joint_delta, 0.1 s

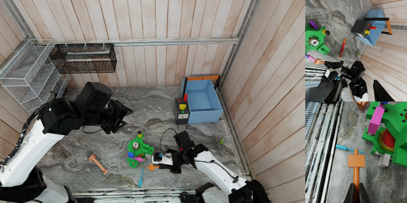R joints 24 63 31 -37 -41 -61, 146 -120 90, -3 71 -71, 100 5 0, 10. L joints -52 92 122 -76 -1 -93, 233 7 388, 43 -54 -73, 48 -54 69, 49. Camera -115 -96 903, 63 1 -78, -2 -100 -3

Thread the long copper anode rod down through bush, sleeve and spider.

R494469554416494486490 L500500500500500500501
